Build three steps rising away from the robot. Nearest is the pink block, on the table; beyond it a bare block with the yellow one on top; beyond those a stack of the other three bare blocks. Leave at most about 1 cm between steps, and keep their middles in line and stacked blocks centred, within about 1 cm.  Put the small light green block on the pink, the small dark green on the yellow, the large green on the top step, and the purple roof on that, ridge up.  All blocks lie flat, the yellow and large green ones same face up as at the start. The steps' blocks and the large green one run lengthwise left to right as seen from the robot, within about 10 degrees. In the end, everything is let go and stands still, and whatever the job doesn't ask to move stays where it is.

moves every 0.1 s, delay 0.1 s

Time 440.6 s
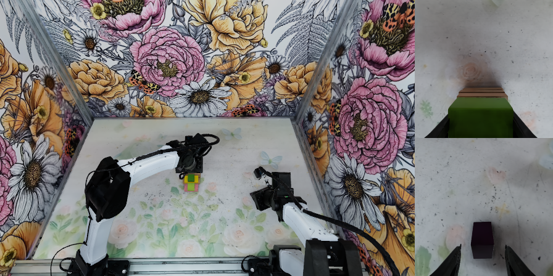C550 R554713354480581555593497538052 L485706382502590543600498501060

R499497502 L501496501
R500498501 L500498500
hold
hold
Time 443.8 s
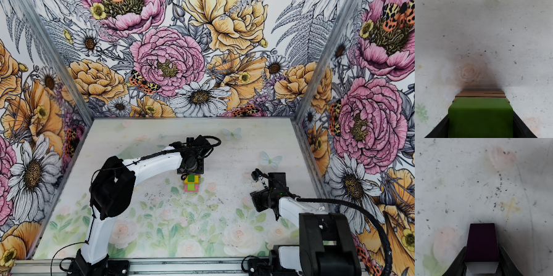C550 R555723355481586548592499538032 L485709383500591542600500501069

R499499500501500501472
R499495500502499501472 L499494499500500500500
R499492500503499501472 L499486499502500499500
R499478500507499501490 L499472499504500497500
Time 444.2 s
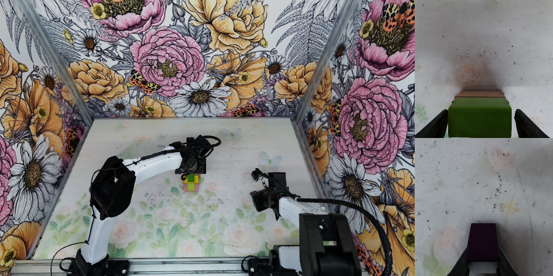C550 R554722355481585549592499538029 L486709383500591542600499501078

R499468499509499502490 L499457499506500495500
R492465500507496502490 L495456498506500495500
R484469502502492501490 L491458496506500496500
R474476505497486500490 L486467495504500497500
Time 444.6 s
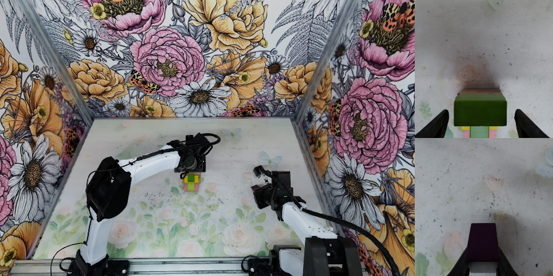C550 R554711357480579558592495539029 L486704383502589545600497501078

R467480506496482499490 L483479493
R463485506495479499490 L479484492500500500500
R462489506495478498490 L475483492
R460490507495477498490 L473481493501500500500
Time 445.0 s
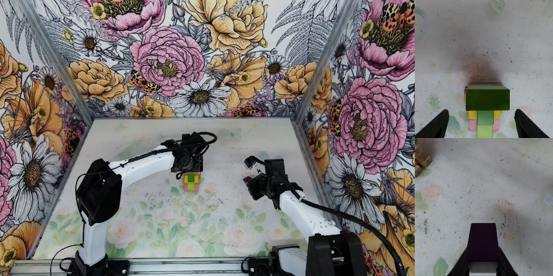C550 R544703361471579554585496553029 L482701380503589545600496501078

R459491508496477498490 L472480493
R458492509497476498490 L474481493501501500500
R458494509497476498490 L474484492
R458495509497476498490 L474485493
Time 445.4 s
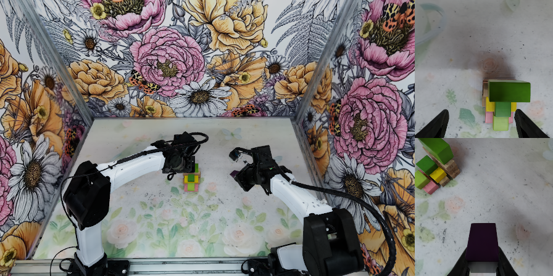C550 R531698366461581544571496570029 L474699378501590544600497502078

R458496508497476498490 L473487492501502500500
R458497508498476498490 L475486493
R458498507497476498490 L476486494502502499500
R458500507497476498490 L476488494
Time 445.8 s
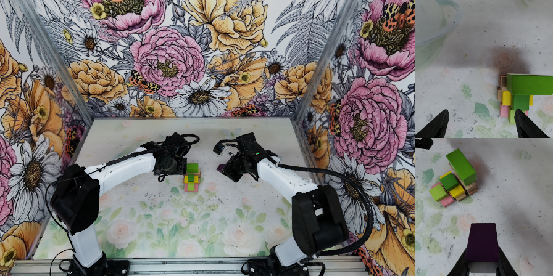C550 R518696372454582535555495584029 L466699375500591542600499502078

R458501507497475497490 L476489494502502499500
R458504506497475497490 L476490494
R458505505497475497490 L477491494502502499500
R472507498497482498490 L484490497
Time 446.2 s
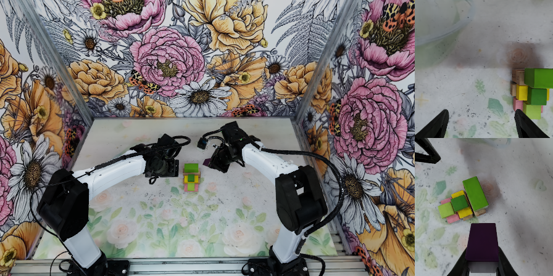C550 R504694379449583524535494593029 L458699372499591541600500502078

R476508496496483498490 L486491498502502499500
R479509495496484498490 L487492498
R476508500496483498490 L486494496
R482509496496487499490 L489492497
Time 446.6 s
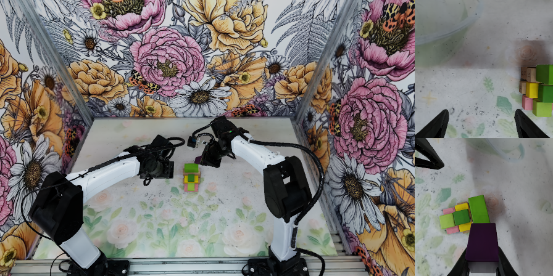C550 R496694382448583517521493598029 L454700371499592540600500502078

R486511492496488498490 L492492499503501499500
R489512491495489498490 L493492500503501499500
R487511494496489499490 L492494500
R488512494496490499490 L492494500
